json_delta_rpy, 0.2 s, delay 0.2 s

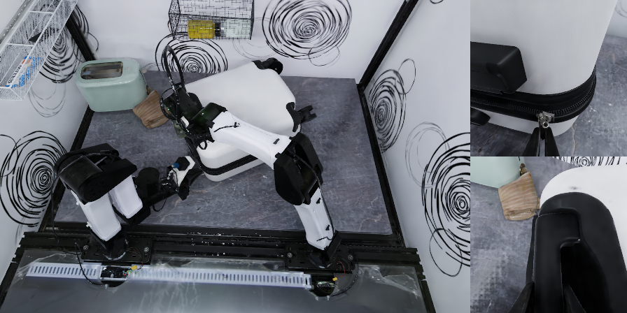R 367 114 191, 63 30 -72, 43 -90 1, 29. L 241 80 80, 62 -74 -25, -77 -64 -1, 6. Camera -176 -43 894, 51 0 -86, 3 -100 2

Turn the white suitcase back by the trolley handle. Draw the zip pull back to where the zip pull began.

{"right": {"grip": 0.27}, "left": {"position": {"x": 3.9, "y": 2.1, "z": 1.3}, "rotation": {"roll": -0.1, "pitch": 0.1, "yaw": -2.8}, "grip": 0.01}}
